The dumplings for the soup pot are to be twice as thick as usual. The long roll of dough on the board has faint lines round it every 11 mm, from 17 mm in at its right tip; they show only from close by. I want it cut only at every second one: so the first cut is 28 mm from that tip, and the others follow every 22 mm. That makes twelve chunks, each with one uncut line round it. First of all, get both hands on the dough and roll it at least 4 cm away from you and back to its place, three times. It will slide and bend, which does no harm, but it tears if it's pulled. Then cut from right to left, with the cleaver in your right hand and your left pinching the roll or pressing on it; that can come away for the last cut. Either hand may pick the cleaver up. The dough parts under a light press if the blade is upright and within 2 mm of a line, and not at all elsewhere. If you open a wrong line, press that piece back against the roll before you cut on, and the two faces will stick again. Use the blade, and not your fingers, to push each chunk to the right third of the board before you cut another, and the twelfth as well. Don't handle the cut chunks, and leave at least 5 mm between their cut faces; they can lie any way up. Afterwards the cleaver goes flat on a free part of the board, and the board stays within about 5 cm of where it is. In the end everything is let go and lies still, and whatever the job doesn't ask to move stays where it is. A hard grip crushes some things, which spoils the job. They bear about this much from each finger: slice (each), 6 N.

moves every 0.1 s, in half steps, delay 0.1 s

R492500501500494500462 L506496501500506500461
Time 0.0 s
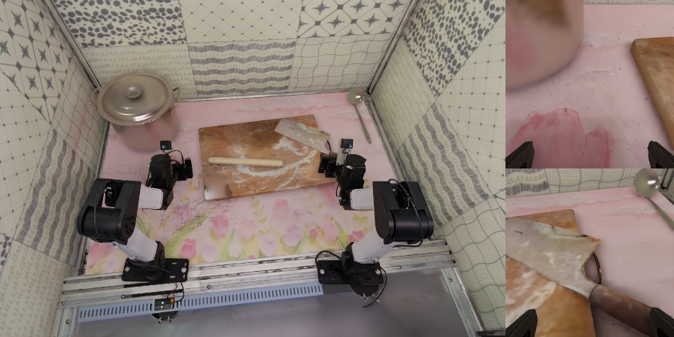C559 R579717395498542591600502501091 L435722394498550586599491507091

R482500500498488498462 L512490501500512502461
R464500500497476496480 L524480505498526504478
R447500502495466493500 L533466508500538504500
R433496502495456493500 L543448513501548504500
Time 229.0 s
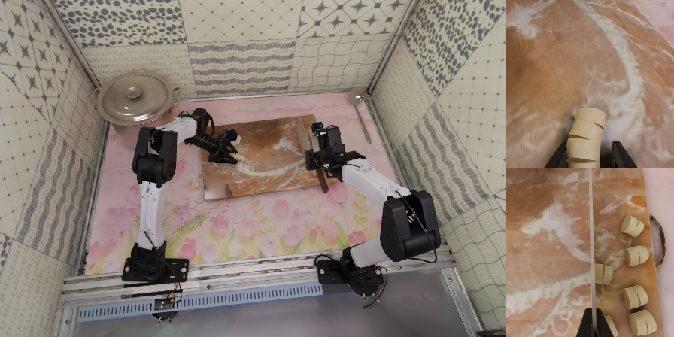C559 R556708388489578561598499519003 L491725395582554484489488401034

L512496514515502494495
L512496514515502494495
L512496514515502494495
L512496516517502494495
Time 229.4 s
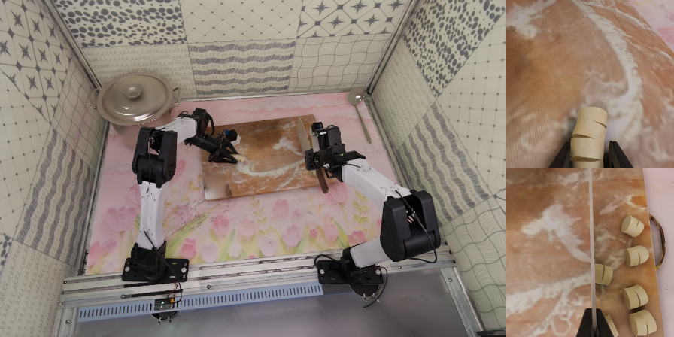C559 R556708388489578562598499519003 L491725394583554483489487402029

L512496516517502494495
L512498518517502494495
L512498518517502494495
L512496518517502494500
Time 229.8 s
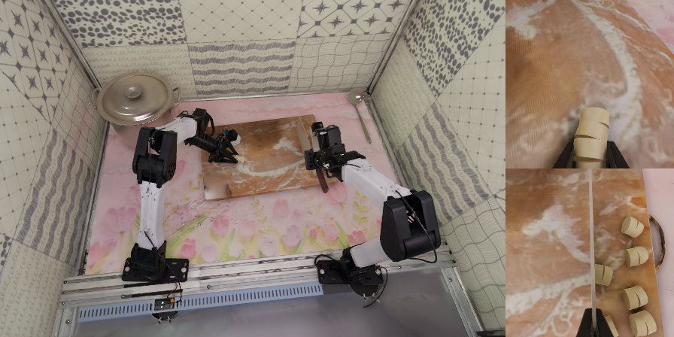C559 R556707389489578562598499519003 L491725394583554483489487402025

L512496518517502496509
L510498515517502496500
L510498515517502496500
L510498515517502496500
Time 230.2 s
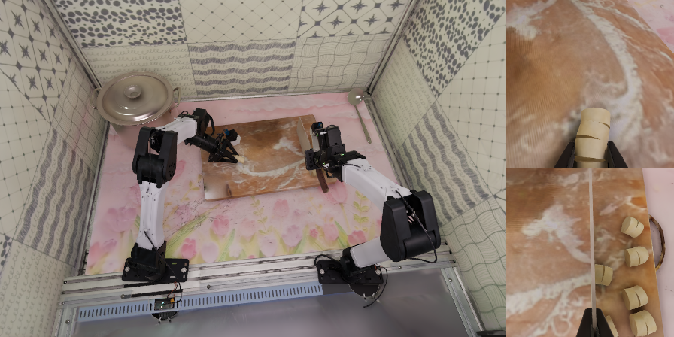C559 R556707389489578562598499519003 L491725394583554484489487401025

L510496515517502496500
L510498515517502496500
L510498515517502496500
L510498515517502496500
L510498515517502496500
L510496515517502496500
L510498515517502496500
L510498515517502496500
L510498515517502496500
L510498515517502496500
L510498515517502496500
L510496515515502496500
L510496515515500496500
L512494516515500496500
L514490516515496496500
L516488516517494496500
L524486517517486496500
L532486518514480498500
L542486519512472497500
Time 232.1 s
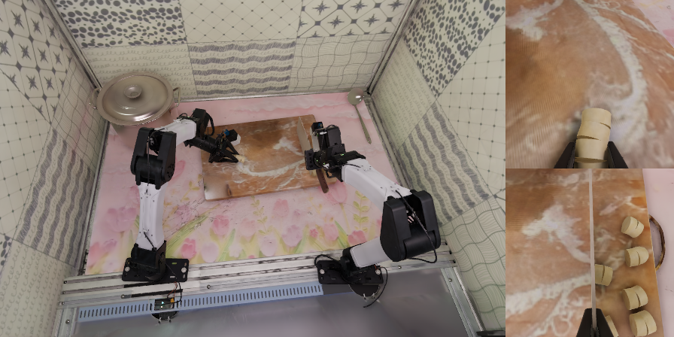C559 R556707389489578562598499519003 L492725395584553490494490401025

L552486520510466499500
L558486519508464499500
L564484518506466497500
L567484516504472497500
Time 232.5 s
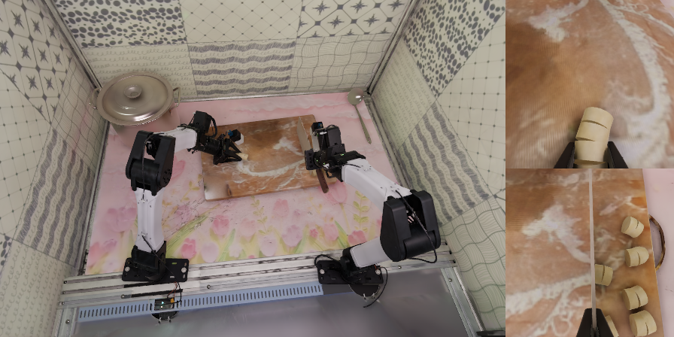C559 R556707389489578562598499519003 L496725398583555506512494401025

L569484512503480494500
L571482509503486494500
L572484507505492493500
L555488511503490494500
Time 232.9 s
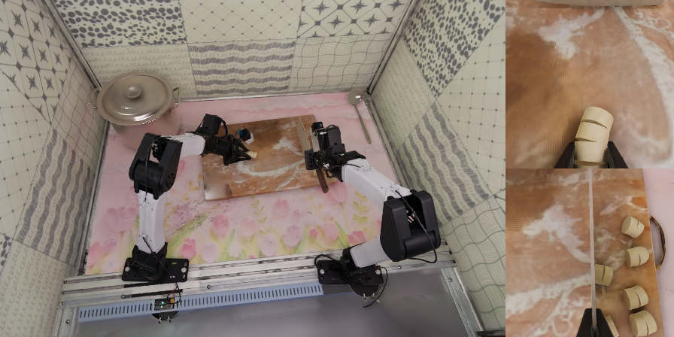C559 R556707389489578562598499519003 L507724397583555511516494402025

L533490526502486496500
L525494529502486498500
L525494527504488499500
L521496525506490499500
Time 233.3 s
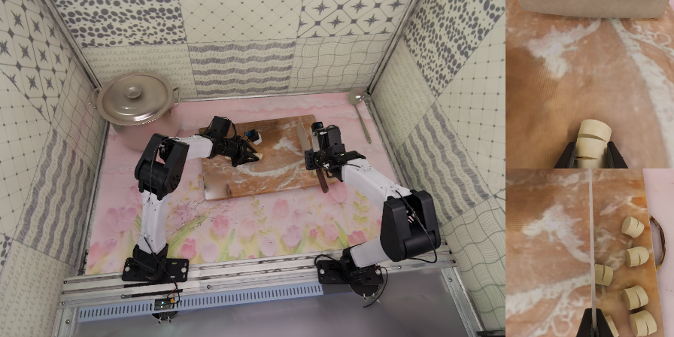C559 R556707389489578562598499519003 L511725398583555512520492402025

L515498524508492499500
L509498521508494499525
L504498521506492499525
L498496516502494498514
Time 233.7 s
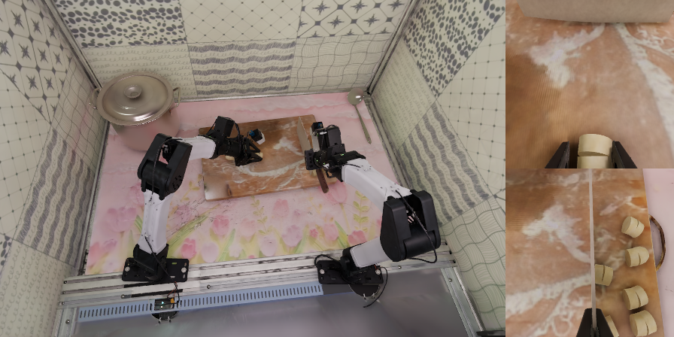C559 R556707389489578562598499519003 L513725400583554514520495402048

L497496510
L495490509500494500505
L491484509500494500505
R488490501 L485470506
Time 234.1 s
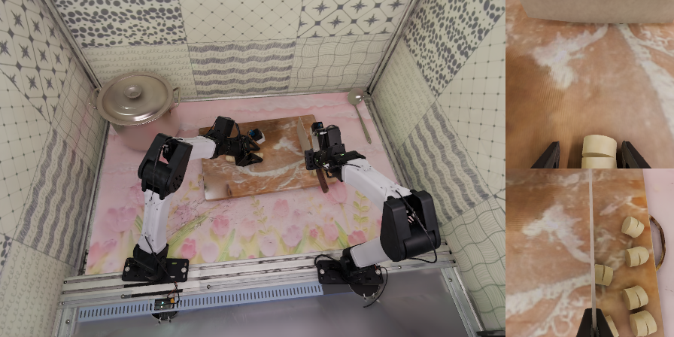C559 R556707389489578562598499519003 L513725400583554515521495402052

R476480499 L477458503
R456460499 L462450499500496498500
R442450497 L446442497
R450458496 L440440495
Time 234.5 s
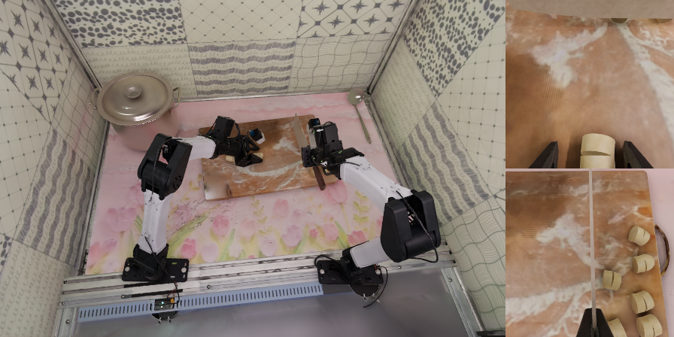C559 R549700389486576563598500522003 L512725399583555514521492403053

R450470498495506495498 L422440496507498493500
R450486498491508493498 L409442499509498491500
R450500498489508491498 L412442497511498489500
R441514501489508491498 L412440497516500488500
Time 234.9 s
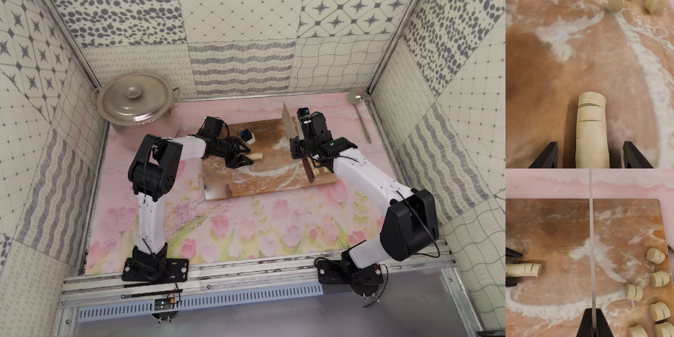C559 R538691391483574565597502523003 L501724397583555514523489403053

R439524503489508491498 L414440494518502486500
R445530503491508491498 L422442493518502488500
R449534504491508491498 L436444496516502488500
R461532503493510491498 L454446496515504490500
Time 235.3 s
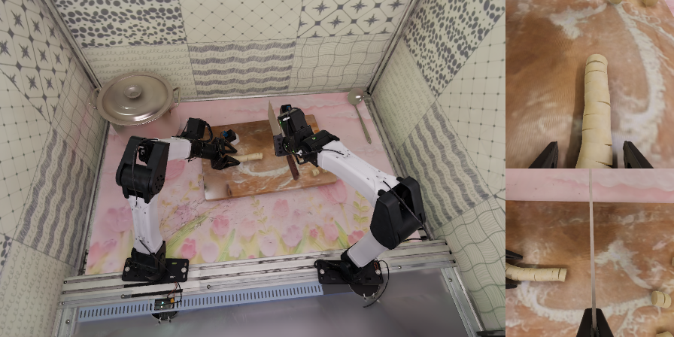C559 R526691391483576563597502524003 L490723395584552515524489404053

R469530506495510491498 L466448498515504492500
R475528505497508492498 L470450498515502494500
R481528504497508492498 L470450500513500494500
R492528503497508492498 L473450503513500494500
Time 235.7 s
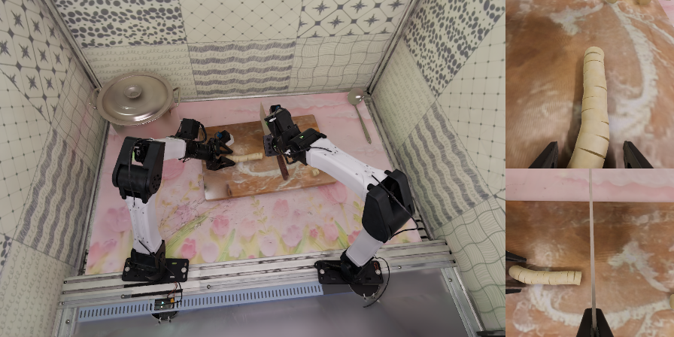C559 R520692392483576563597502523003 L487723394585551514522489403053

R493526505497508492498 L477450505513500494500
R494526503497506490498 L481450506513500494500
R489526505497506490498 L483450506513498494500
R488528503497504490498 L483450508513498496500
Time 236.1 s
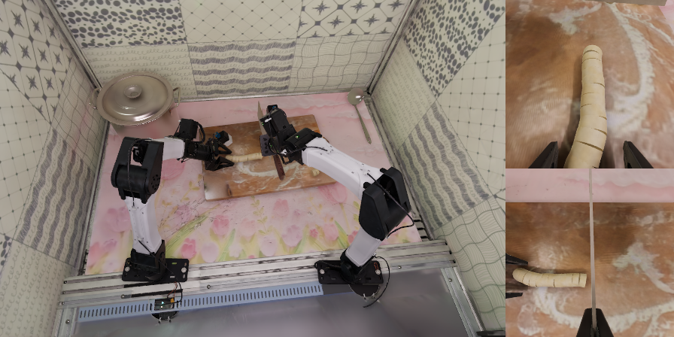C559 R518692392484576563597502523003 L487722394586550513521489403053

R490528503495504489498 L481452508513498496500
R496528503495506489498 L485456508513498496500
R502526502497506490498 L491470505508500497500
R506526501497506490498 L498490500
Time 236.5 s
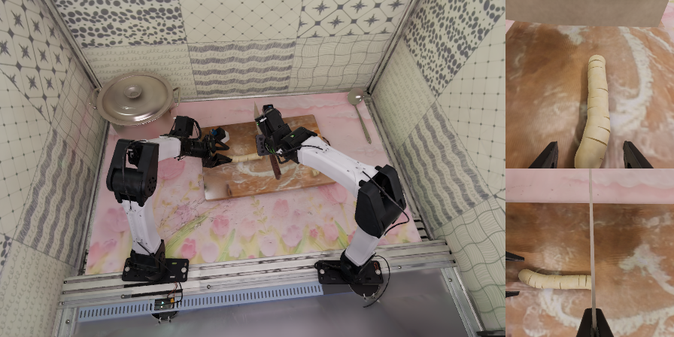C559 R515692392483576563597502523003 L484716395586547517522494403053

R508528499497506490498 L500504498
R508528499497506490498 L500506498
R508528499497506490498 L500504500
R506526499495504491498 L500504500
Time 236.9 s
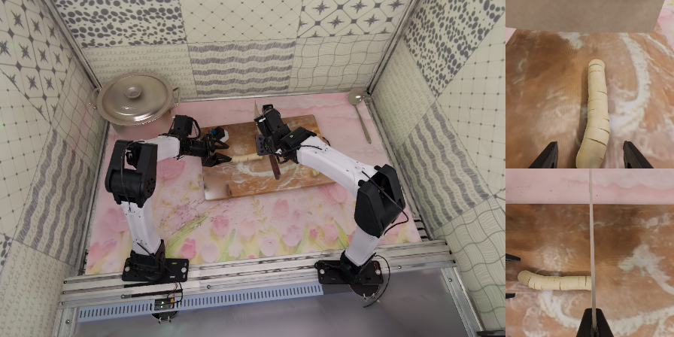C559 R515693393485576563598501522003 L484716395587547517522495403053

R506522499497502494498 L500504500
R506512499 L500504500
R504502499
hold
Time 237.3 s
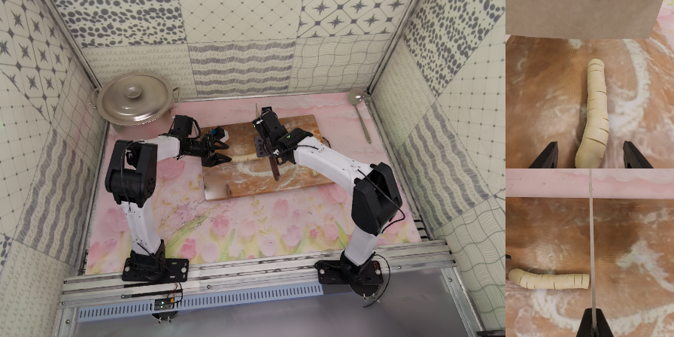C559 R516695393488577562598498521003 L484716395587547517522494403053

hold
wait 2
R495502493 L500508502500504500500
R487500490 L500512502500510500500
R477502487 L501522504500520500500
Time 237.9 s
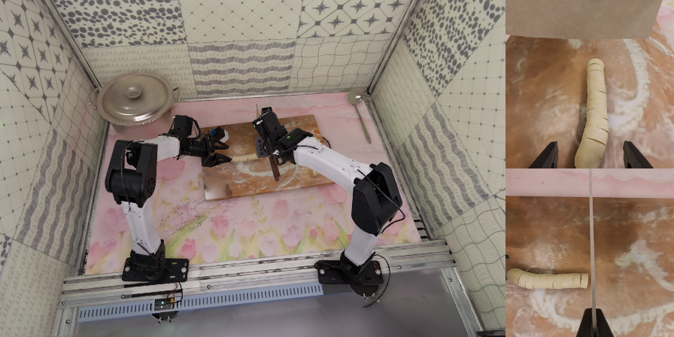C559 R516695392488577562598498521003 L484716394587547515520495402053

R472506484500498500498 L501530506500528500500
R475512489 L502536500498528500495
R481518494 L501536490496524500495
R488520501 L502528484496518498495
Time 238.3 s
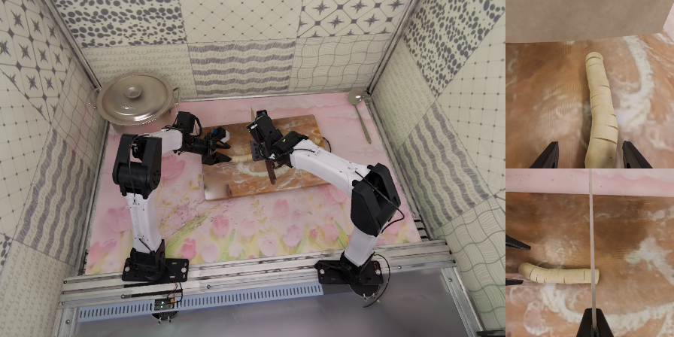C559 R512696389487577562597498523003 L485721396587548505509496400049

R492520503 L503520488496514498495
R492520503 L505518495499510496495
R492520503 L506516499498506498495
R490520503 L506516497496504498495
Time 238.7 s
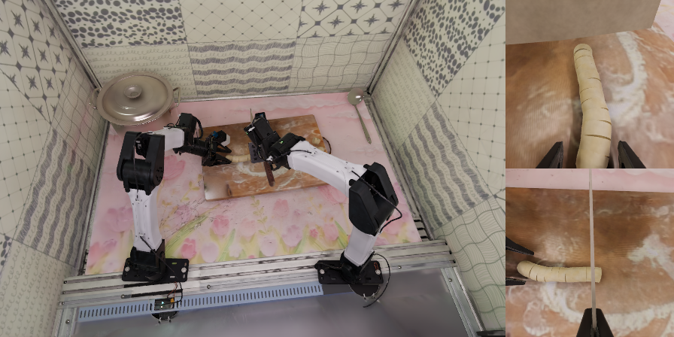C559 R511698389488578562597497522003 L485723395588548501503496400043

R489518505 L506516497
R489516505 L506514499
R491514505 L504512499
R494510503 L504510500
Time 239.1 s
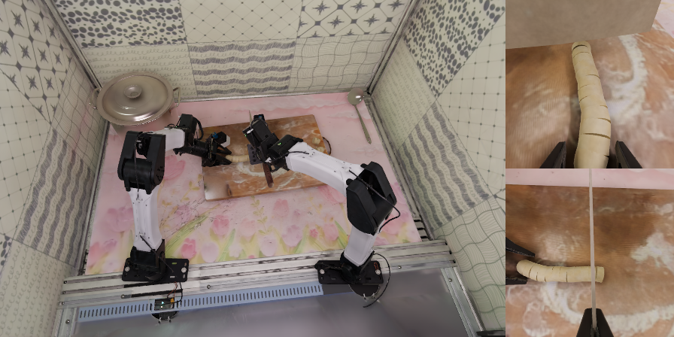C559 R510700389488578562597497522003 L485724395588548500503495400040

R494508503 L504508500
R496508503 L504508500
R496508503 L504508500
R496508503 L504506500
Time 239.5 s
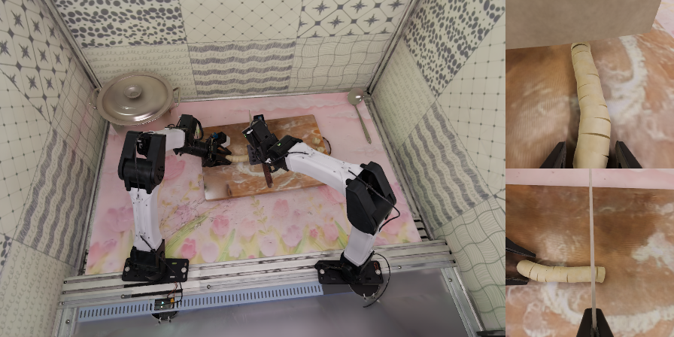C559 R510700389488577562597498522003 L485725395588548500503494400040

R496508503
R498504502
hold
hold
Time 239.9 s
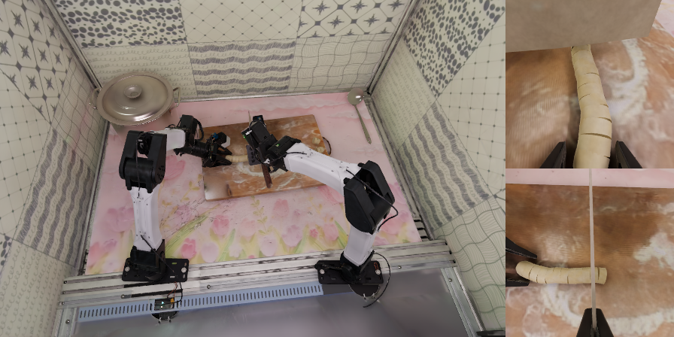C559 R510701389488577562598497522003 L485725395588547500503494400040

L500500500500502500495
L500500498500502500495
L500500498500500500495
L500502496498500500495
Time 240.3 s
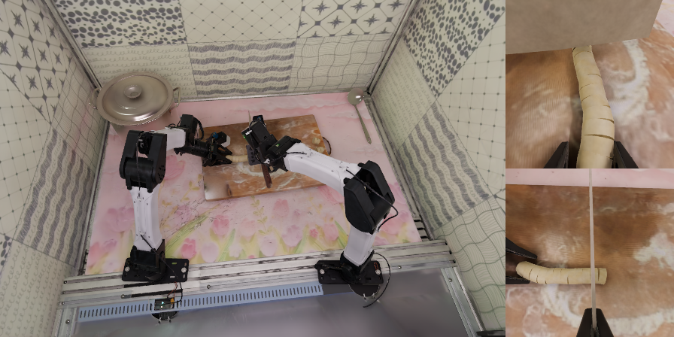C559 R510701389488577562598498522003 L485725395588547499502495400035

L500502496498500500495
L499502496498500500495
L500502496498500500495
L500502498500500500495
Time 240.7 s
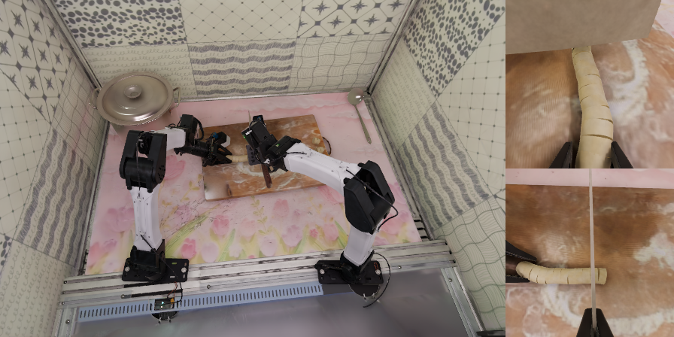C559 R510701389488577562598498522003 L485725395588547499502494400028

L500502498500500500495
L500502498500500500495
hold
hold
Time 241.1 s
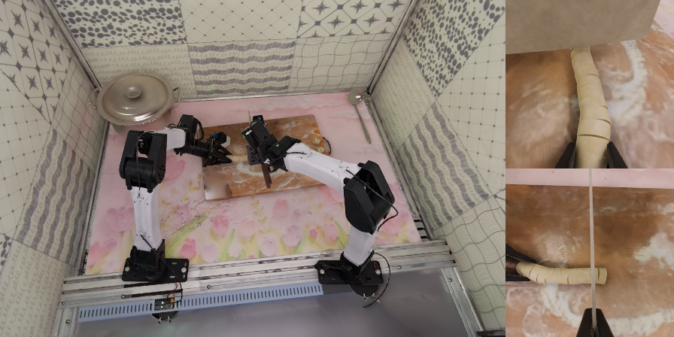C559 R510701389488577562598498522003 L485725395588547499502494400024

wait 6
R500504500
R498510500
R498512500
R498512502
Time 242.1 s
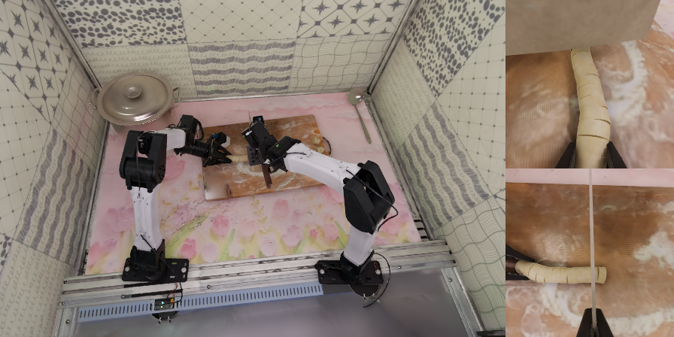C559 R510702389488578562598497522003 L485725395588547499502494400024

R496512501
R496512503
R496510503
R496508503
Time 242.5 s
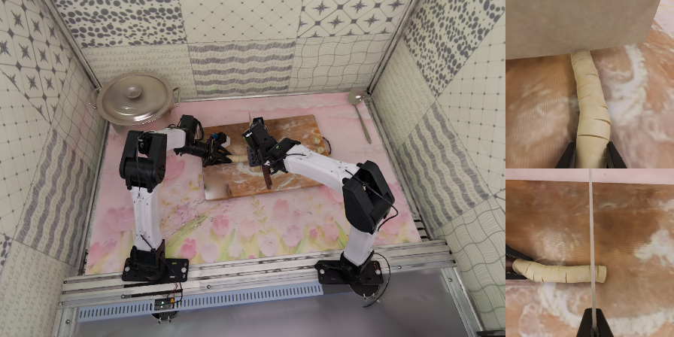C559 R510703389488577562598497522003 L485725395588547499502494400024

R496508501
R496506501
R496506501
R496506501
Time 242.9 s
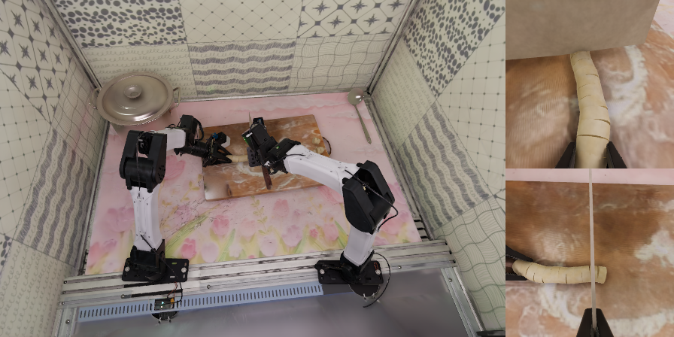C559 R510703389488577563598497522003 L485725395588547499502494400024

R498506502
R498506500
R498504500
R498504500
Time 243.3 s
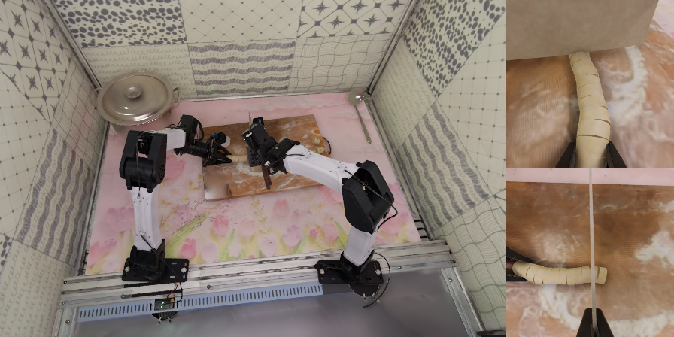C559 R510703389488577563598497522003 L485725395588547499502494400024

R498504500
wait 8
R498506498
R496510498
R498512498
R498516498
R500520498
R500524498
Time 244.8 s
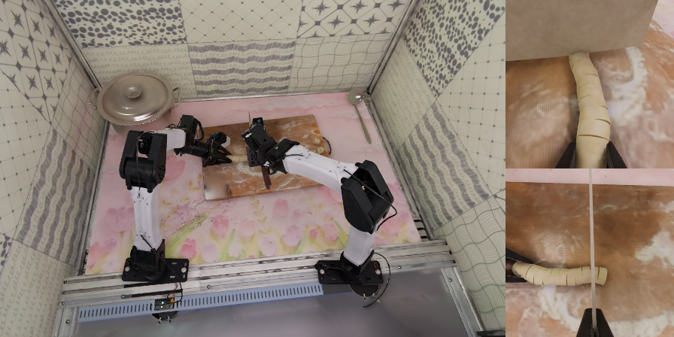C559 R509704389488577563598497522003 L485725395588547499502494400024

R502528498
R502534498
R502534498
R500532498496496501498
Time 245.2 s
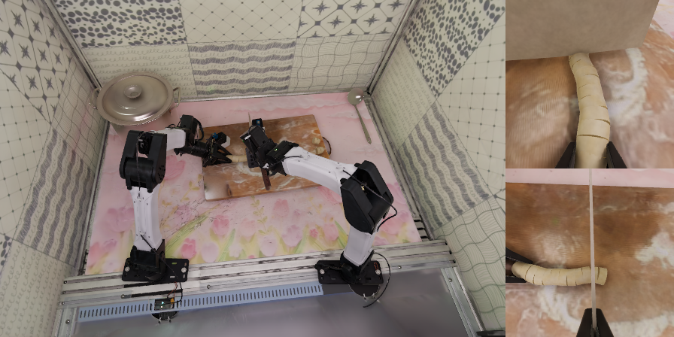C559 R509704389489575565598496521003 L485725395588547499502494400023

R500532498494496501498
R500532498494496501498
R500532498494496501498
R500532498494496501498
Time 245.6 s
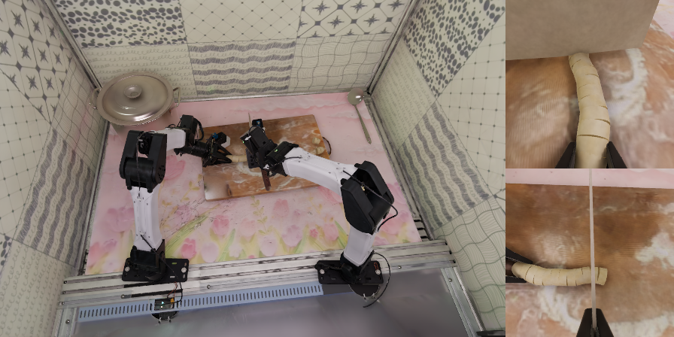C559 R509704389489575565598496521003 L485725395588547499502494400023

R500532498494496501498
R500532498494496501498
R500532498494496501498
R500530498492496501498
